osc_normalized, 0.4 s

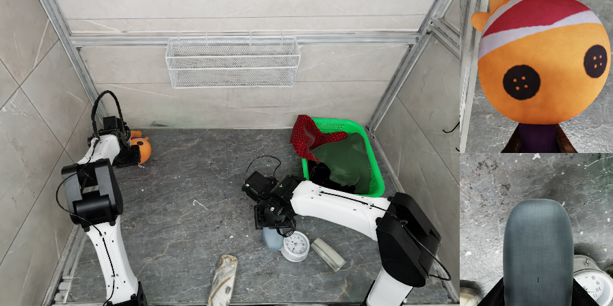R 255 -66 91, 22 -3 -97, 2 -100 4, 61. L 512 430 74, 39 6 -92, 18 -98 1, 26. Camera -118 61 860, 65 0 -76, -1 -100 -1

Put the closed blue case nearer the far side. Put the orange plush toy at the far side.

[0.257, 0.486, -0.201, 0.003, -0.001, 0.058, 0.57, -0.005, 0.001, -0.004, -0.001, 0.003, 0.000, 1.00]
